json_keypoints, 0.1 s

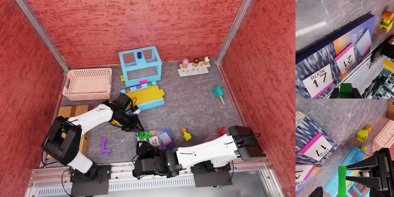R 87 30 130, 65 40 -64, 28 66 69, 52. L 182 39 87, -28 -66 -69, -1 -72 69, 13. Camera -119 4 887, 53 -1 -85, -6 -100 -2
{"right": {"points": [8.6, -18.7, 207.7, 76.7, 5.7, 105.4, 96.7, 53.5, 155.4]}, "left": {"points": [216.0, 118.4, 170.4, 181.8, 27.0, 98.7, 182.3, 50.9, 75.7]}}

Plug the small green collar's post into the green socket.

{"right": {"points": [13.1, -22.6, 205.2, 84.0, -1.0, 103.9, 104.4, 47.4, 155.1]}, "left": {"points": [216.8, 118.1, 171.5, 183.0, 31.6, 94.9, 183.4, 46.0, 81.0]}}
